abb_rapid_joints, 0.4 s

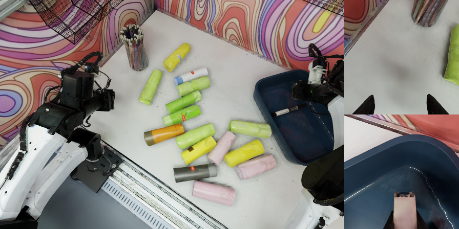R joints 6 147 130 -40 -10 -11, 618 -213 61, 52 23 -82, 36 -93 -3, 22. L joints 14 26 23 -45 -11 -11, 179 378 114, 60 33 -73, 49 -87 1, 59. Camera 42 -5 699, 32 22 -92, 55 -84 -1
T_ROB_R: MoveAbsJ [6.0,146.7,130.1,-39.7,-9.6,-11.5], vmax, fine, tool0;
T_ROB_R: g_MoveTo 22.3;
T_ROB_L: MoveAbsJ [13.7,25.8,23.0,-45.1,-11.0,-11.3], vmax, fine, tool0;
T_ROB_L: g_MoveTo 59.5;

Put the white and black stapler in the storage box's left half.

T_ROB_R: MoveAbsJ [7.0,152.2,129.1,-33.5,-7.1,-10.2], vmax, fine, tool0;
T_ROB_R: g_MoveTo 0.0;
T_ROB_L: g_MoveTo 60.6;
